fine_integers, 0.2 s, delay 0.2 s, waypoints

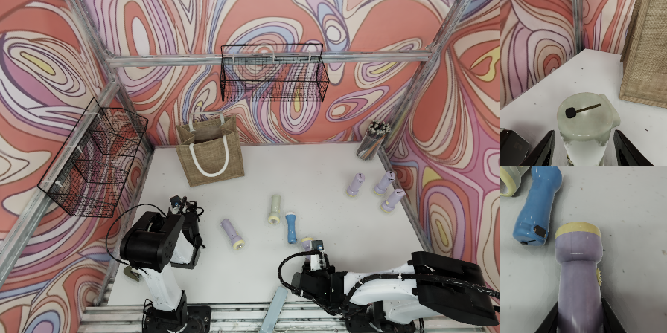R 170 -134 18, 74 1 -68, 2 -100 1, 36. L 361 355 77, 85 49 -22, 49 -87 -3, 59. Camera -94 65 882, 63 1 -78, -1 -100 -2
16950,-13363,1767,28737,385,12618,3614,36126,35514,7670,-21551,-5439,-17068,5920

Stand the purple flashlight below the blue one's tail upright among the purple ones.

17469,-15637,7872,29229,2401,9832,0,33473,32935,10793,-21371,-5551,-17395,5980
